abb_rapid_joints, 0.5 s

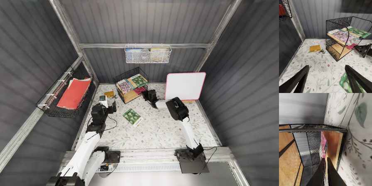R joints 28 142 88 37 -4 88, 566 21 45, 79 52 -31, -26 -18 -95, 4. L joints -1 52 28 6 -1 -1, 338 299 203, 94 -2 -33, -1 -100 2, 87. Camera -50 62 797, 63 -1 -78, -2 -100 -1
T_ROB_R: MoveAbsJ [28.1,142.4,88.3,37.1,-4.3,87.9], vmax, fine, tool0;
T_ROB_R: g_MoveTo 4.4;
T_ROB_L: MoveAbsJ [-1.0,52.3,28.0,5.7,-0.5,-0.7], vmax, fine, tool0;
T_ROB_L: g_MoveTo 87.3;

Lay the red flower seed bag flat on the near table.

T_ROB_R: MoveAbsJ [29.1,130.9,71.2,47.8,-3.0,89.0], vmax, fine, tool0;
T_ROB_R: g_MoveTo 0.0;
T_ROB_L: g_MoveTo 87.4;
